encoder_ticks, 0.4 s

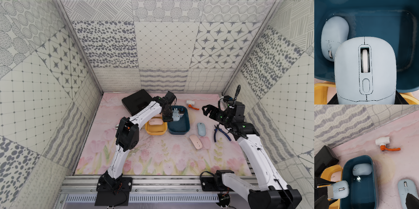R joints 2 62 61 -33 -11 27, 340 -257 273, 81 22 -55, -8 -88 -47, 93. L joints -39 127 117 -58 6 51, 393 -35 125, 21 -33 -92, -98 -3 -22, 59. Camera -109 63 883, 63 -1 -78, 0 -100 1
2071,2748,2747,1670,1920,2353,93,1605,3489,3384,1383,2118,2624,59

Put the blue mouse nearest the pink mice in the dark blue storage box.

2071,2748,2747,1670,1920,2353,93,1579,3587,3539,1360,2109,2626,53
